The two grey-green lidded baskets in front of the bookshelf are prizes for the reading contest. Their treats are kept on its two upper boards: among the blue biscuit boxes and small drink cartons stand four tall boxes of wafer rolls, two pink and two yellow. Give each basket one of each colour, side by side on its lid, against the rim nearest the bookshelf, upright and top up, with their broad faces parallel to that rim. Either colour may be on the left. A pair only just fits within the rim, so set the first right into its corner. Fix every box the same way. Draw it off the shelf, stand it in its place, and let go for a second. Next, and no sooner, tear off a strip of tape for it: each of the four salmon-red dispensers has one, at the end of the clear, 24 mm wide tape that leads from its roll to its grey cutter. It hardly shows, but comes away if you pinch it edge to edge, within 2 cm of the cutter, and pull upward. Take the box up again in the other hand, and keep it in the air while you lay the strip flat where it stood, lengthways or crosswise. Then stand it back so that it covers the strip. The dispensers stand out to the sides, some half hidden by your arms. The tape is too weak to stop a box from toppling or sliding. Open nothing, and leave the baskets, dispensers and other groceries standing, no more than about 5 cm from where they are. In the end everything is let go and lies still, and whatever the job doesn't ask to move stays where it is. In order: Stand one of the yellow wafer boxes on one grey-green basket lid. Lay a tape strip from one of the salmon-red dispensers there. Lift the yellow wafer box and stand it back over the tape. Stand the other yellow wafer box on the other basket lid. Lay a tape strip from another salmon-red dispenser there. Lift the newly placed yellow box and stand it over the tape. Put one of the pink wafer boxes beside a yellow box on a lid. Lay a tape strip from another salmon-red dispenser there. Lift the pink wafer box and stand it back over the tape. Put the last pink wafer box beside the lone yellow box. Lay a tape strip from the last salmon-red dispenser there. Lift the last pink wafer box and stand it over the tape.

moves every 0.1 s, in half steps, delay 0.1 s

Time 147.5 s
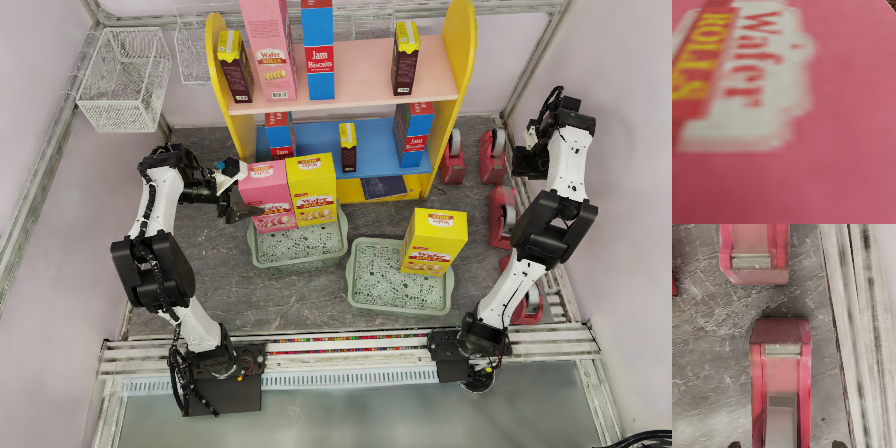C562 R620712395504598520598500482040 L456690367591538516516504401083

R500510483491498504500
R500510483491498504500
R498510484491498504500
R501508487492500503500
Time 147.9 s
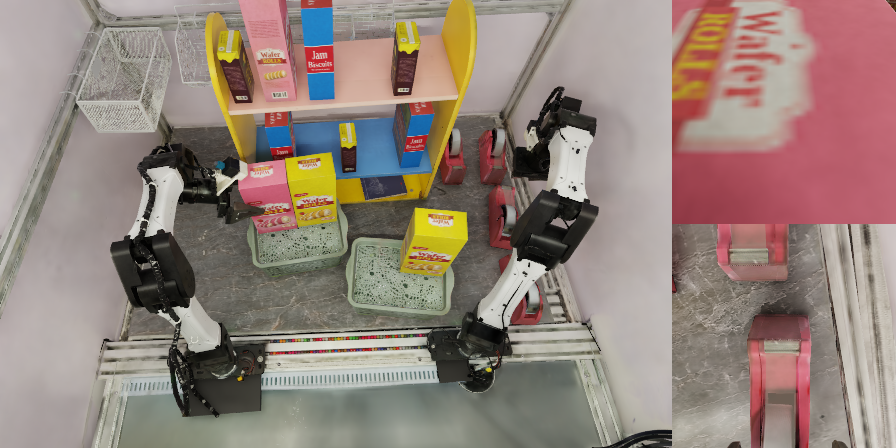C562 R620712394503598518598500482040 L456690367591538516516504401083

R499506491
R498504497
hold
hold
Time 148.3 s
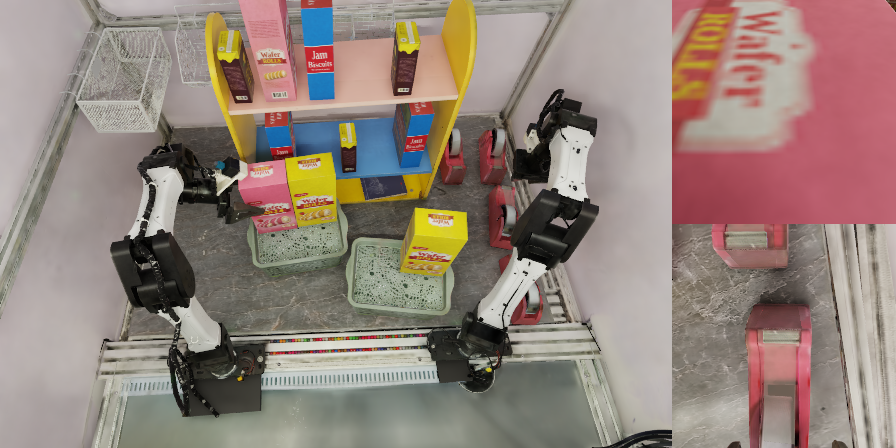C562 R620713393503599516598500482040 L456690367591538516516504401083

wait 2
R499516508494500502500
R496532515487500502500
R494558519476502505500
R494570512471502504500
